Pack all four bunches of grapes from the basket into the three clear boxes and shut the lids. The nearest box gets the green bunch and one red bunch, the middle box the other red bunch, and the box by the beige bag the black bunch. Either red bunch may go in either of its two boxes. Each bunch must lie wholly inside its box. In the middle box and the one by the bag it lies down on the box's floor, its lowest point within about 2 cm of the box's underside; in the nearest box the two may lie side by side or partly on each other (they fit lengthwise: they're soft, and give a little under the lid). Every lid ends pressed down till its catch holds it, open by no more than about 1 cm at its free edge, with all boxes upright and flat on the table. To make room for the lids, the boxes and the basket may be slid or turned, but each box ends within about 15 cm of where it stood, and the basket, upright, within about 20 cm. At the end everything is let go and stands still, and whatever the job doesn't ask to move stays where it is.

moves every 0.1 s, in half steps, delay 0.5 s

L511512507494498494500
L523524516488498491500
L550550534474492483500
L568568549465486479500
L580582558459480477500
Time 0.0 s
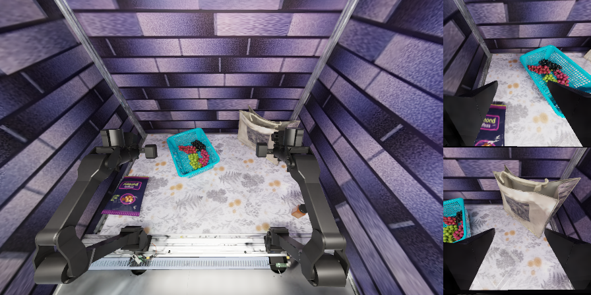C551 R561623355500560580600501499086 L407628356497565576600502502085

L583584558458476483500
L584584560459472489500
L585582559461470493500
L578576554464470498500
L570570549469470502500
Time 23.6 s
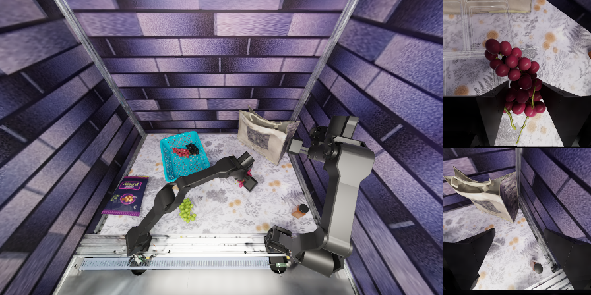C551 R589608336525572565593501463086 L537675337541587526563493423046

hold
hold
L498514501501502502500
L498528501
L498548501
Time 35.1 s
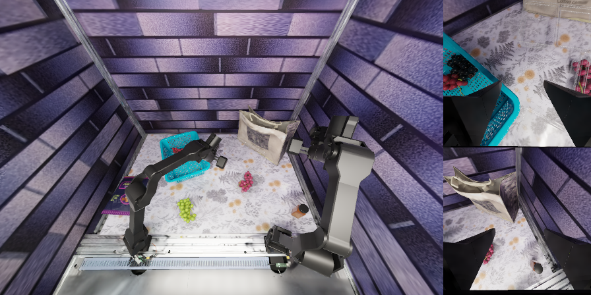C551 R589608336525572565593501463086 L489665365517588544591502459072

L425512541492426475500
L426518540493426476500
L425518539496424477500
L425522539496424477500
L425524539498424476500
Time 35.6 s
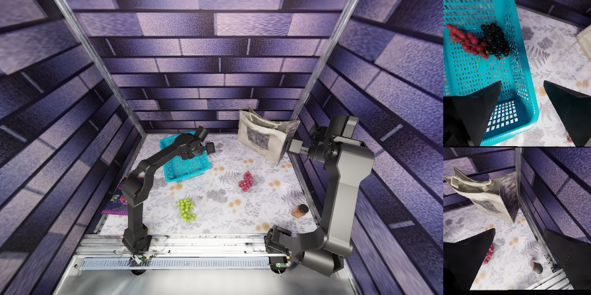C551 R589608336525572565593501463086 L469666375505590542596483524072

L430524538500430479500
L435522535499434482500
L454514524499454487500
L470508515501470490500
L488502507502488496500
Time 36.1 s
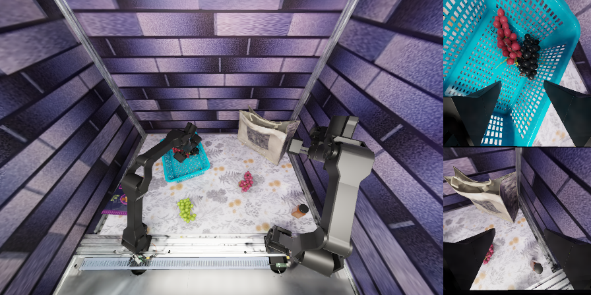C551 R589608336525572565593501463086 L449672385495592538555470578072

L498498504
hold
L499496503
L499496503
L501496502
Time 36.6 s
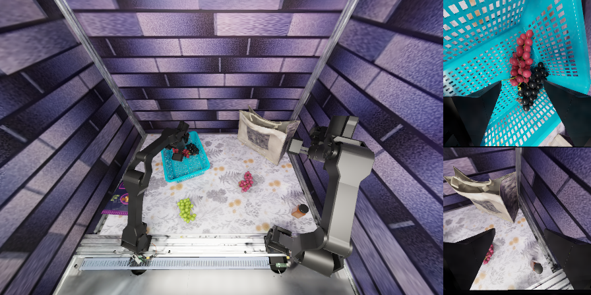C551 R589608336525572565593501463086 L436677390490593535515467593072

hold
hold
hold
hold
hold
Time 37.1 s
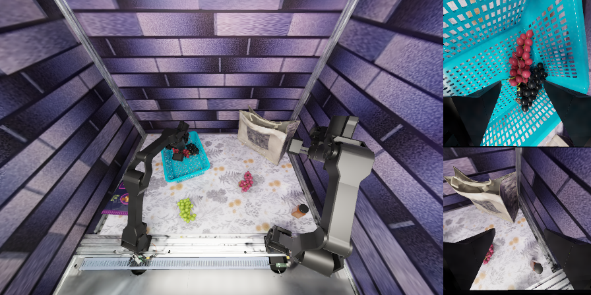C551 R589608336525572565593501463086 L436677390490593535514466593072

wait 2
L500514507499500503500
L504528514500500504500
L500550523500500504500
L498560529500500504500
L494558526
L494548522
L496532514
L498520508
L498508504
hold
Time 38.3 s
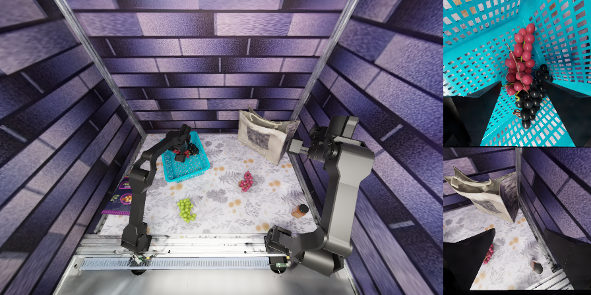C551 R589608336525572565593501463086 L435687395487593535515467593072

hold
hold
hold
L500500500500502500495
L502500499500502500495
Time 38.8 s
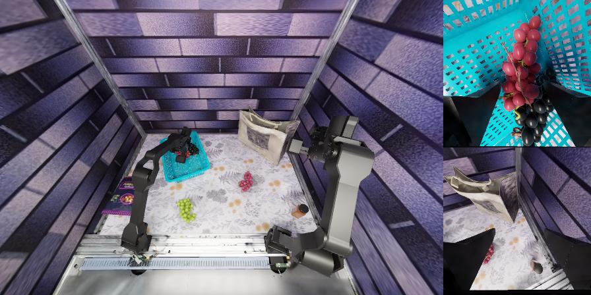C551 R589608336525572565593501463086 L434693397486593535515467593072

L499502498500500500490
L502502499500500500490
L500500500500500500490
L500498500500500500490
L500500500500500500495
L500500500500500500490
L501500502500500500490
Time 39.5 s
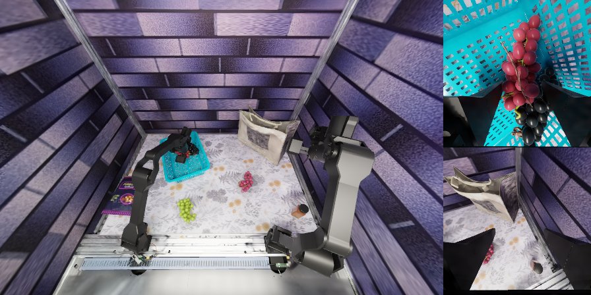C551 R589608336525572565593501463086 L434693397487593535516467593059

L500500500500500500495
L500500500500500500490
L499500498500500500495
L500502500500500500495
L494498497500500500495
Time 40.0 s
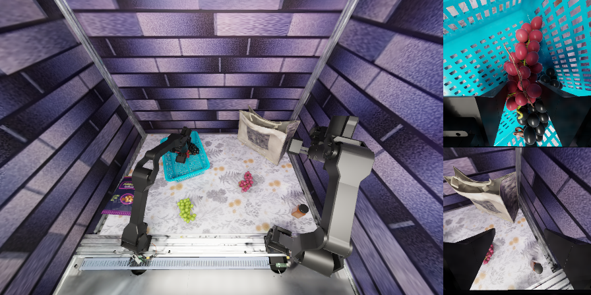C551 R589608336525572565593501463086 L434693397487593535516467593046

L486494492500500500505
L481468488
L479442487
L495408468498502501500
L510386450495502503500
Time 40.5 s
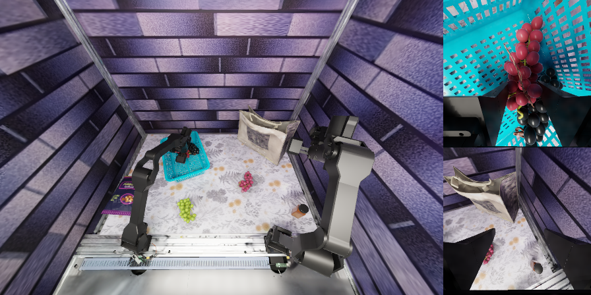C551 R589608336525572565593501463086 L434693397487593535516467593044

L529404414490506503500
L538432386486508504500
L546460372482512506500
L546466369482514508500
L545470367484518509500
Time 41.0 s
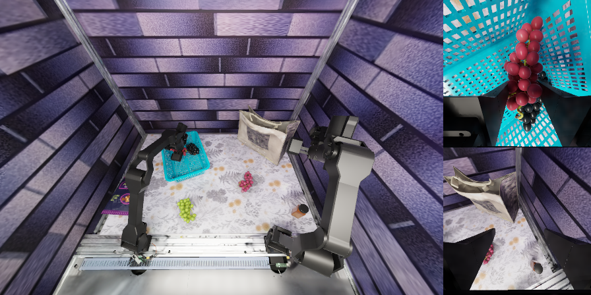C551 R589608336525572565593501463086 L431679393486593534516468593044

L546472364485520511500
L546482364486524513500
L545488363486526515500
L545500363487532514500
L545508363488536516500
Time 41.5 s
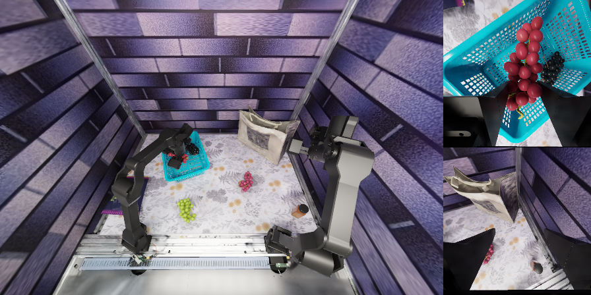C551 R589608336525572565593501463086 L442664364484596523527482595044

L545534370491538517500
L543552375494540517500
L538566390495538515500
L536570403496536514500
L525554435499526510500
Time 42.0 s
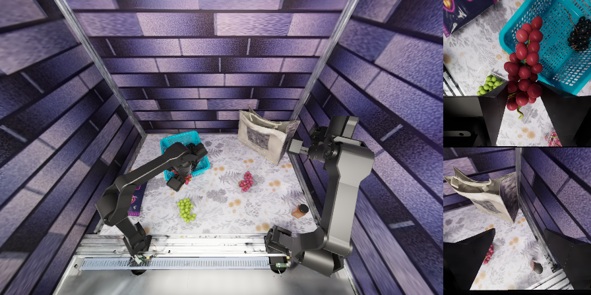C551 R589608336525572565593501463086 L454660329477596517550497586044

L514534457501518506500
L506514483501506502500
L501506495
hold
hold
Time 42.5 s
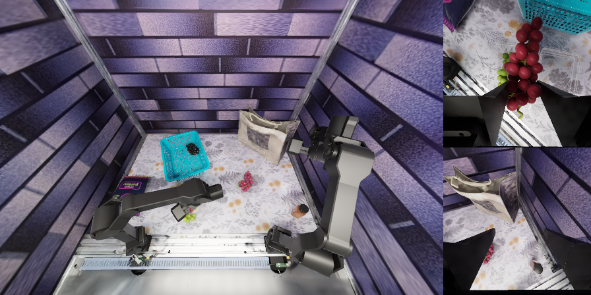C551 R589608336525572565593501463086 L464673302471593521575508566044

hold
hold
L500518500500498496500
L499534498499496491500
L502548499500498493500
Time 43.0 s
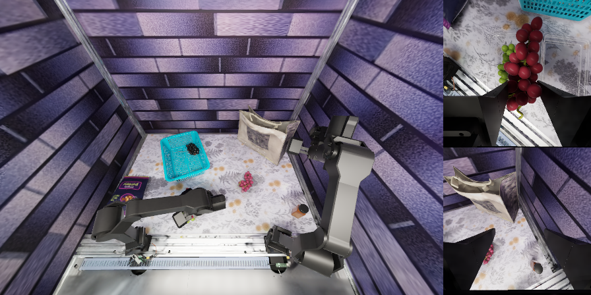C551 R589608336525572565593501463086 L465676298471593523578509562044

L500550500
L500536500
L500522500
L500508500
L500504500
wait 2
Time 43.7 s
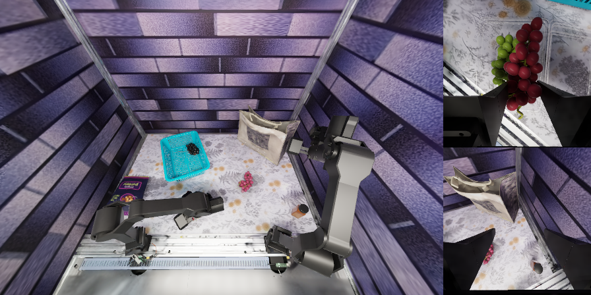C551 R589608336525572565593501463086 L465685298474594523577506563044

hold
hold
L500500500500500500515
L499500498500500500515
L500500500500500500509
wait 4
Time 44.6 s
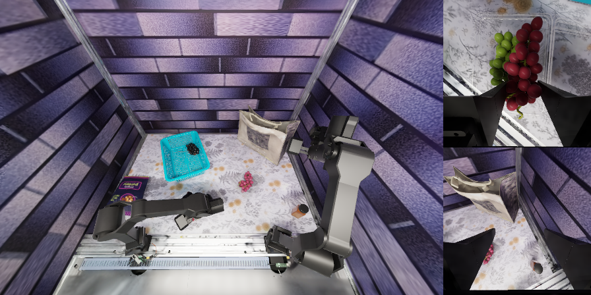C551 R589608336525572565593501463086 L465687298474594523577506563055

hold
R484512493498492497500 L502490496
R472524488496486493500 L505476493
R439552478493468483500 L507448500499496498500
R415572469493454476500 L509426508500490496500
R400586463493442472500 L495436559498474485500
R396588461495438471500 L481456606497464479500
R395588462497434471500 L471466633499462475500
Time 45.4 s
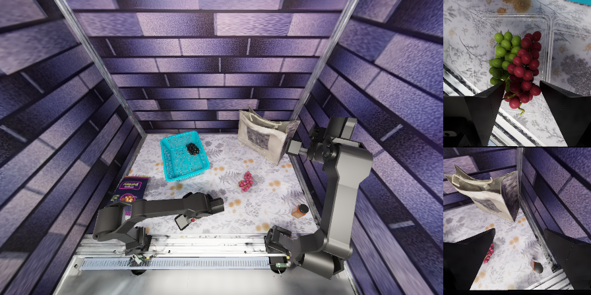C551 R587609335524572565594500466086 L466685298474594523577506563059

R396586461497430471500 L471464630504466475500
R402582462500430472500 L471464630507470475500
R402582462505428472500 L472466632509474476500
R404580463507430473500 L472472632513480479500
R404580463508430474500 L472480632516484479500
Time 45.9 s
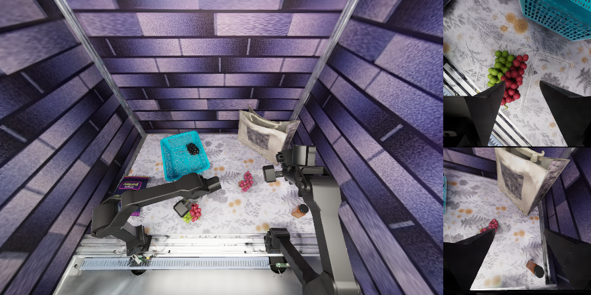C551 R564628327509572569597478511086 L464672312480597517564499577059

R401582461511430475500 L473502633517488481500
R398584460513430474500 L472522632518490483500
R395586459517432474500 L472534632520494486500
R395586459518434476500 L474536631522496487500
R403582461519444477500 L475534621522500490500
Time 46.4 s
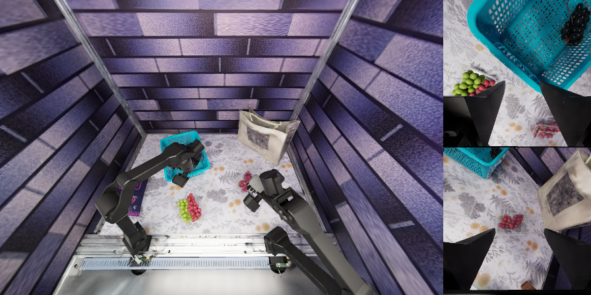C551 R538648317482571568565457562086 L457665344496598521542482589059

R410576464519452482500 L476532614520500491500
R438554476514468487500 L483520579515502494500
R459534485509480492500 L490514550510502497500
R483516494504492495500 L496506521
R495506499 L498502508
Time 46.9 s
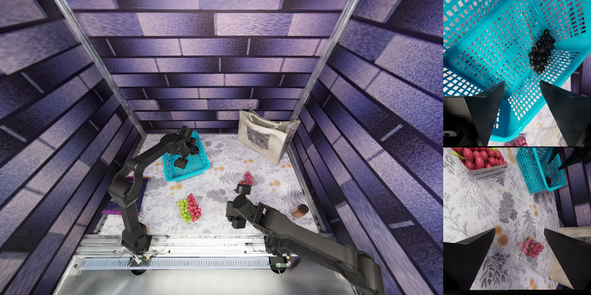C551 R512670306459569559510439578086 L450672377507593537533463587059

hold
hold
hold
hold
R496508509500502500500 L506516506499500498509
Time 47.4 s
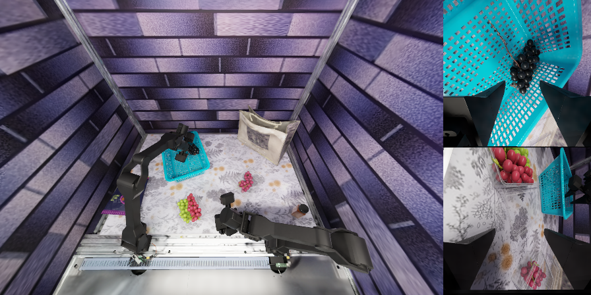C551 R500680302452568556488432572086 L447677392511588545532453583059

R490514519500506500500 L509532516498498497509
R482524533500510500500 L513548527498498497505
R478532543502512499500 L514560531498500497500
R477530544502512499500 L511556531
R478524538500510500500 L509548527
R482516533500508500500 L506530518
R484512532500508500500 L502518511
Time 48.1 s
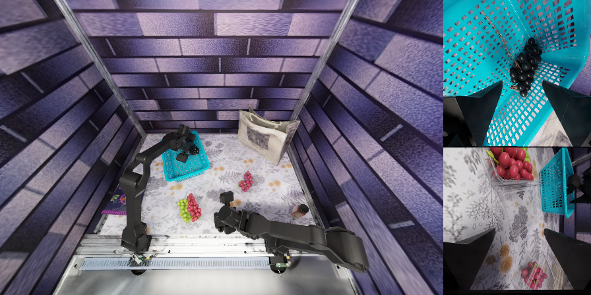C551 R498682304454568557490432573086 L448681394512589545531454583068

R498484524500508500500 L500506504
R513460518500508500500
R514436513
R510426506
R495420499
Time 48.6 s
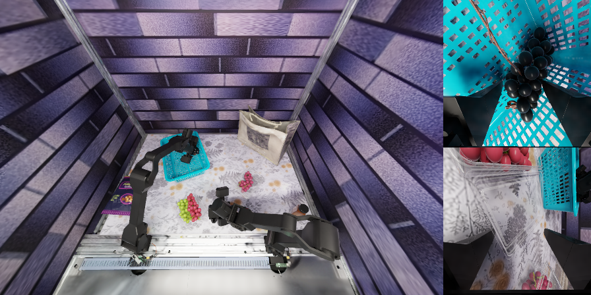C551 R493688314460568561497432573086 L450692400514589544530454583068

R482420489500494500500
R467426480500488500500
R456434472500484500500
R442452464495482496500
R437464463490480494500
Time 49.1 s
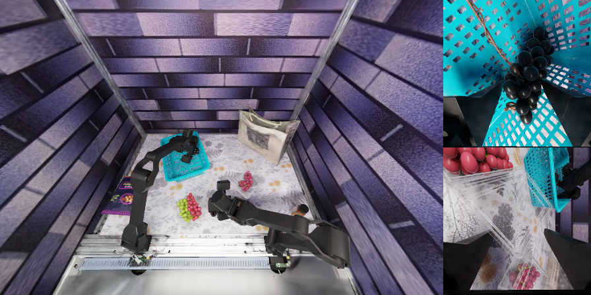C551 R495675317463568563500432573086 L450693400514589544530454583068

R430482460487478494500
R428494459486478492500
R429514458485480490500
R433524460485482490500
R451518475484488488500
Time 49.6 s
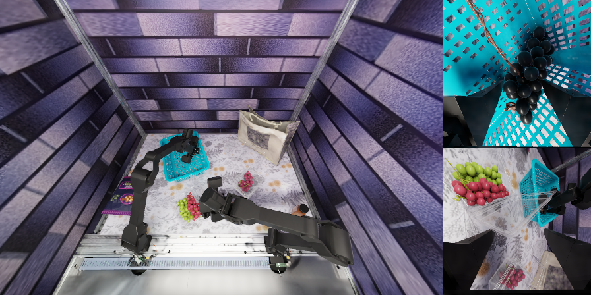C551 R484660311457570557490433574086 L450693400514589544530454583068

R468502493482494489500
R462488522487502494500
R447484540494506497500
R444508523500502500500
R451538499500496500500
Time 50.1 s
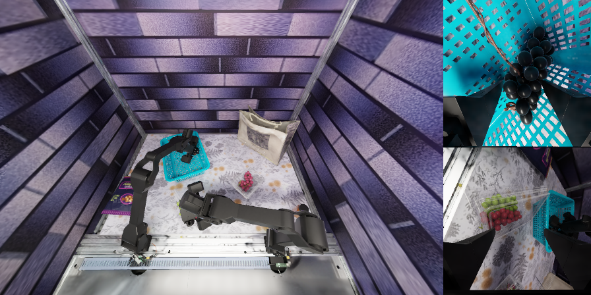C551 R467661301455580540472445579086 L450693400514589544530454583068

R460558484499492498500
R466558481500492500500
R478556485
R485550490
R495534496
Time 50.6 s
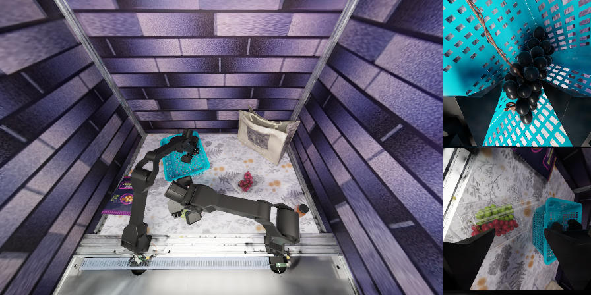C551 R456662306458584534470452582086 L450693400514589544530454583068

R500522500
R502516499
R502514499
R504514500
R504512500
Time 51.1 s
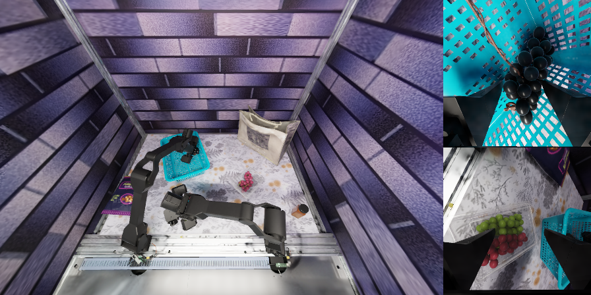C551 R449674302456584532467451581086 L450693400514589544530454583068

R504514500
R504514500
R504512500
R504512500
R504512500 L500500500500500500495
R504514500 L500500500500500500495
R504512500 L502500499500500500490
R503512498 L500500500500500500490
R504512500 L500502500500500500490
R504512500 L500502500500500500490
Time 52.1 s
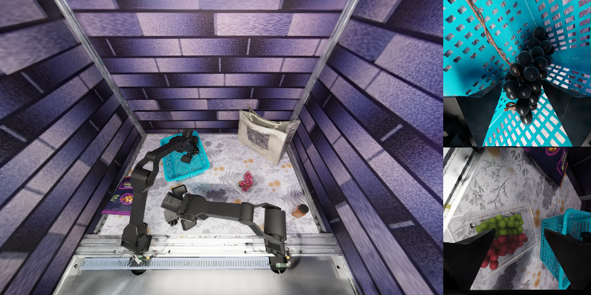C551 R449675302455583533468451581086 L450693400514589544530454583066

R504512500 L500502500500500500495
R503512498 L500502500500500500490
R503512498 L500500500500500500495
R504512500 L500500500500500500495
R504504500 L497496495500500500495
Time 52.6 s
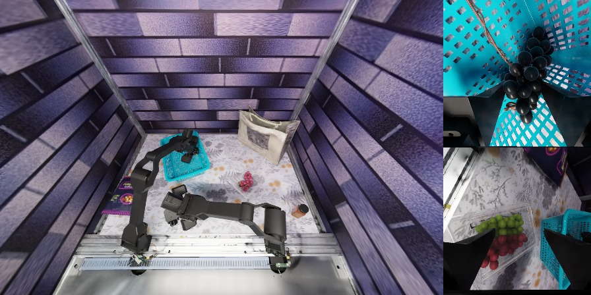C551 R449675302455583533468450581086 L450693400514589545530454583054

R503496498 L495494487500500500505
R528482493 L494472478
R554466485496500498500 L492446475
R592460495484518505500 L501406474
R615458512474534511500 L508380474500502500500
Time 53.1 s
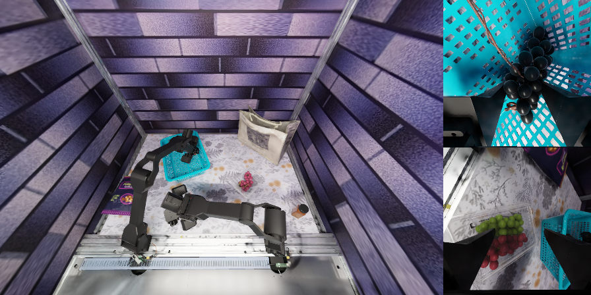C551 R449674302455583533468451581086 L450693400514589545530453583052

R630462524467548515500 L533382453498510501500
R631462526465552516500 L550396431498514504500
R631462526463558517500 L570428409497520506500
R628462525464562518500 L578448399497524506500
R623462525469566518500 L583468392495526507500
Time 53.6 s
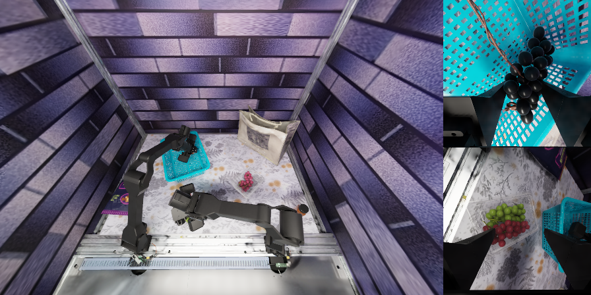C551 R462668301457585530474456586086 L449680395513589544531455584052

R616464525472566519500 L582472390496528509500
R608466523474568520500 L584482389498530508500
R604468520475568521500 L584492389498530508500
R597470520477568520500 L584506389498532508500
R594466522480570521500 L584514389499534510500
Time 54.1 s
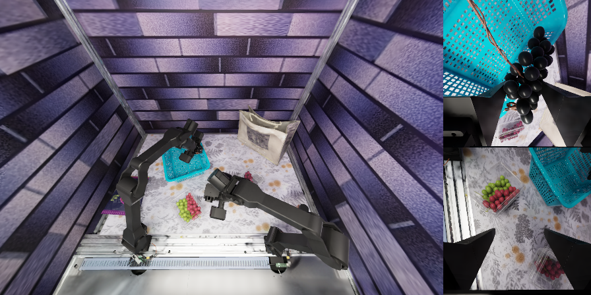C551 R495658309458587526526484595086 L465660376516591539546458579052

R584470518484566521500 L572546409501528506500
R577474518487562521500 L558576429500522504500
R554482513492542514500 L534602459499512503500
R535488508496528509500 L520610479501506502500
R513494502498512504500 L509582492
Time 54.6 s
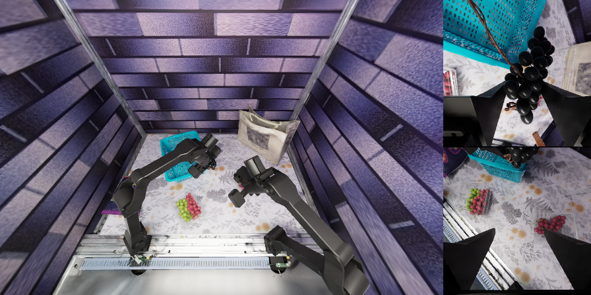C551 R522649315461586532576511564086 L486658348518593532568465564052

R504498500 L509550495
L506516499
L502506499
hold
L503496501
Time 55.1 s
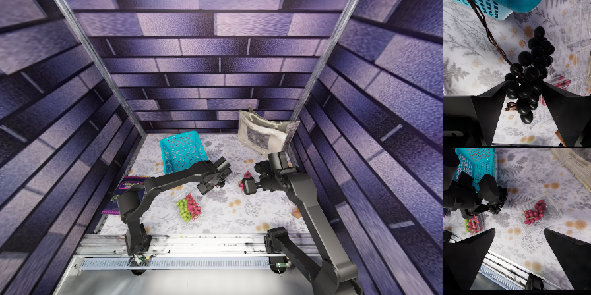C551 R537644318464584540592525529086 L496680335519594529578468554052

L503496501
L503496501
hold
hold
hold
L500514500500502500500
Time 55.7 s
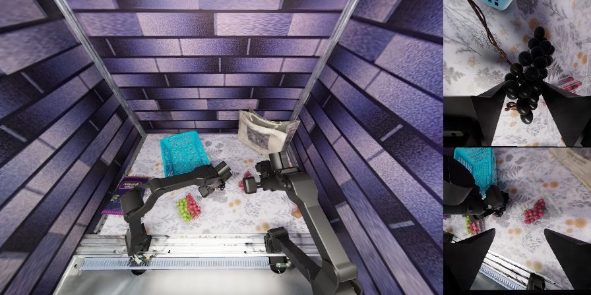C551 R537644318464585540593526527086 L497684334519594529578468554052

L501528497501504502500
L499538498
L500540500
L500530500
L500518500
L498508501
L500504500
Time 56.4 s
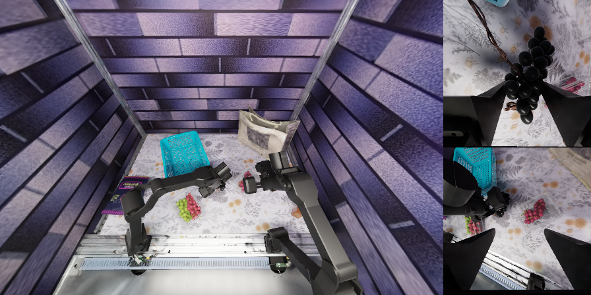C551 R537644318465585540593526527086 L497687334519594530578467553052

hold
hold
hold
L500502500500500500535
L499502498500500500535
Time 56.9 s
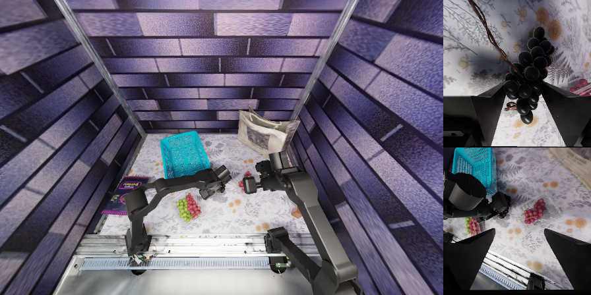C551 R537644318464585540593526527086 L497692334519594530579468553052

L495490496500500500523
L492478491
L480450486500504500500
L471430478501506502500
R488512503500496496500 L431424489507522505500
R475524505498492492500 L397430502515534510500
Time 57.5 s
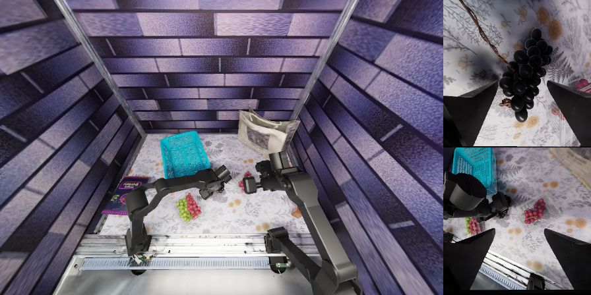C551 R537644318464585540593526527086 L497692334519594530579468553086

R450548510497488483500 L377436511519540512500
R432566514498486476500 L378436509518540515500
R418578518502488471500 L377436507518536515500
R417580520506492471500 L378436506519532517500
R414582520512498472500 L378438509520528518500
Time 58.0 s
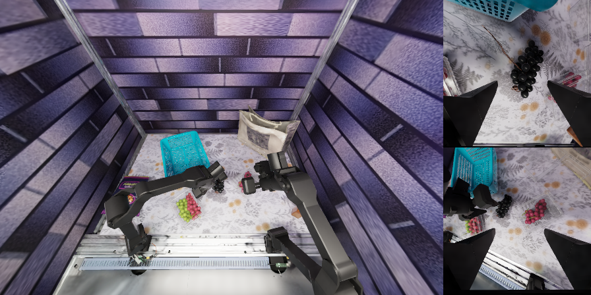C551 R535646318465585539592525530086 L487678331520593530584468543086

R415580521515502475500 L378436509520526518500
R420574521521504481500 L377436507519522521500
R426568520523506484500 L378436506518520522500
R449548516517506490500 L386438506517516525500
R467530510510504494500 L393442507516512523500
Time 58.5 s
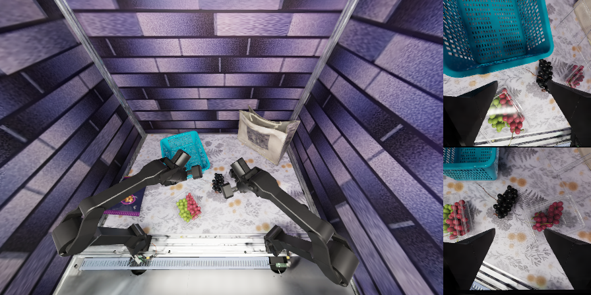C551 R517663322480591537592504539086 L457661334520591538596475510086

R485510506505502497500 L427458506510508517500
R494504501 L453472502507504512500
L482490501
L494498501
hold
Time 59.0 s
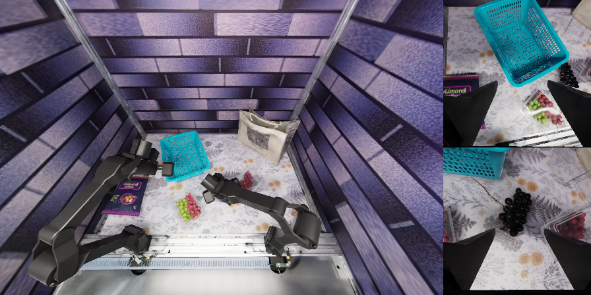C551 R500679326495586551592485535086 L427645336511587548599493489086

hold
hold
R494512510501502502500
R488524516501504502500
R488544528500504500500
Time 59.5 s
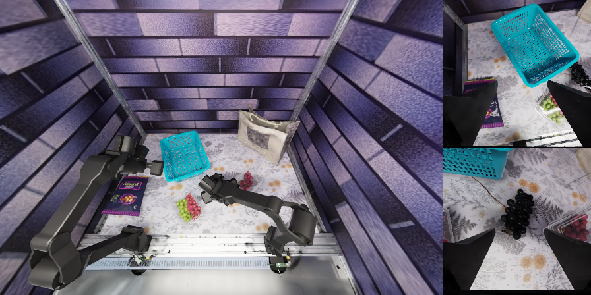C551 R499680327496585552592483535086 L419640336507586551599501486086

R490554534500504500500
R496552533
R499544526
R498530517
R499518510
R500506504
hold
